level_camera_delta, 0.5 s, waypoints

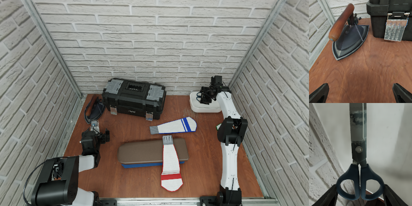R 352 762 682, -19 81 55, -11 54 -84, 69. L -329 789 415, -23 43 87, 97 16 17, 93. Camera 864, 2 78 63, 100 -2 0

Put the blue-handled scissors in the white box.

R493544520503496501494 L500500500
